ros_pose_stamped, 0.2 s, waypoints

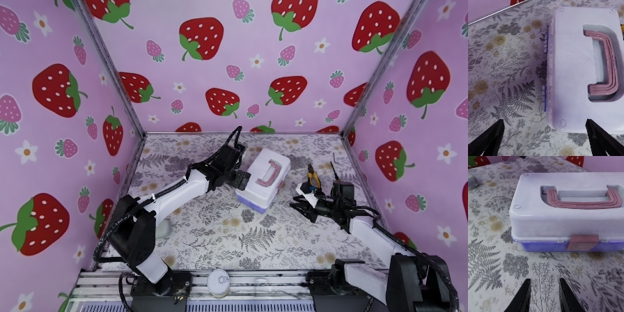R 259 -182 120, 46 73 -50, 84 -54 -1, 30. L 354 44 176, 55 -33 -77, -51 -86 1, 91. Camera -124 53 877, 63 0 -78, -1 -100 0
right_pose: {position: {x: 0.2589, y: -0.1822, z: 0.1196}, orientation: {x: -0.761, y: -0.414, z: -0.436, w: 0.243}}
right_gripper: {position: 0.0297}
left_pose: {position: {x: 0.3540, y: 0.0437, z: 0.1765}, orientation: {x: 0.907, y: -0.248, z: 0.326, w: 0.093}}
left_gripper: {position: 0.0911}

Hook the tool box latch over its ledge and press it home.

right_pose: {position: {x: 0.2607, y: -0.1821, z: 0.1210}, orientation: {x: -0.761, y: -0.413, z: -0.439, w: 0.241}}
right_gripper: {position: 0.0304}
left_pose: {position: {x: 0.3631, y: 0.0490, z: 0.2153}, orientation: {x: 0.877, y: -0.257, z: 0.389, w: 0.114}}
left_gripper: {position: 0.0916}
